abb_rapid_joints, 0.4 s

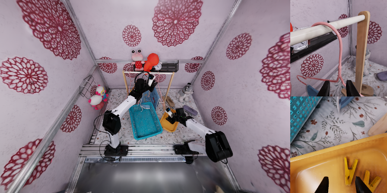R joints 14 73 33 -17 -19 -23, 275 -182 67, 43 43 -79, 68 -73 -3, 39. L joints -30 107 97 6 19 7, 468 -38 380, 64 -76 -6, -76 -63 -12, 27. Camera -112 56 891, 63 0 -77, 0 -100 0
T_ROB_R: MoveAbsJ [13.5,73.3,32.9,-16.8,-18.6,-22.7], vmax, fine, tool0;
T_ROB_R: g_MoveTo 38.6;
T_ROB_L: MoveAbsJ [-30.3,107.1,97.0,6.2,19.3,6.9], vmax, fine, tool0;
T_ROB_L: g_MoveTo 26.7;

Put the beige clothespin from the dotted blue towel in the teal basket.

T_ROB_R: MoveAbsJ [11.8,63.1,51.3,-35.1,-19.0,-17.6], vmax, fine, tool0;
T_ROB_R: g_MoveTo 26.2;
T_ROB_L: MoveAbsJ [-26.0,81.5,70.0,6.4,17.3,0.0], vmax, fine, tool0;
T_ROB_L: g_MoveTo 37.3;
